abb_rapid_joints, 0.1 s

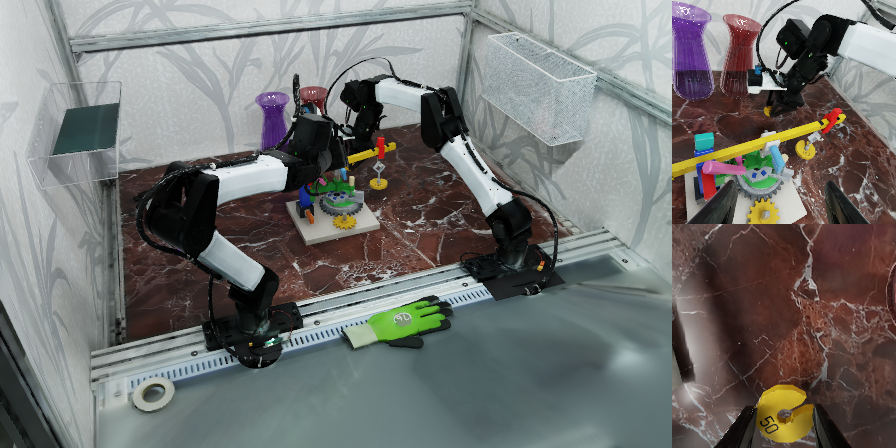R joints 19 149 141 -71 -15 -62, 498 -90 48, 7 31 -95, 99 -14 3, 38. L joints -55 56 39 -2 -24 -27, 247 59 247, 81 -49 -31, -40 -86 31, 58. Camera -805 397 861, 76 -26 -60, -32 -95 0
T_ROB_R: MoveAbsJ [18.9,149.1,141.1,-71.3,-15.0,-61.6], vmax, fine, tool0;
T_ROB_R: g_MoveTo 37.6;
T_ROB_L: MoveAbsJ [-55.5,56.4,39.3,-2.1,-23.9,-26.7], vmax, fine, tool0;
T_ROB_L: g_MoveTo 58.5;

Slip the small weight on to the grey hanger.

T_ROB_R: MoveAbsJ [20.1,139.5,133.9,-60.3,-20.1,-53.6], vmax, fine, tool0;
T_ROB_R: g_MoveTo 0.0;
T_ROB_L: MoveAbsJ [-54.5,56.9,38.5,2.5,-21.5,-34.9], vmax, fine, tool0;
T_ROB_L: g_MoveTo 57.9;
